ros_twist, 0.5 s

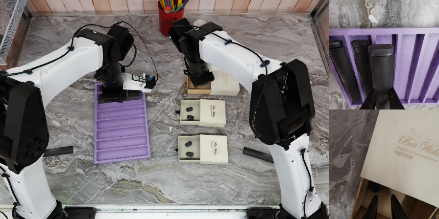R 439 -104 28, 20 -20 -96, -95 -29 -14, 21. L 357 157 48, 0 0 -100, -99 -10 0, 20. Camera 29 8 693, 40 1 -92, 0 -100 -1

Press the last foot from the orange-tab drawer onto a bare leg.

right_twist: {linear: {x: 0.009, y: -0.011, z: -0.033}, angular: {x: 0.00, y: 0.01, z: 0.01}}
right_gripper: {position: 0.021}
left_twist: {linear: {x: -0.001, y: 0.002, z: -0.011}, angular: {x: 0.00, y: 0.00, z: 0.00}}
left_gripper: {position: 0.000}
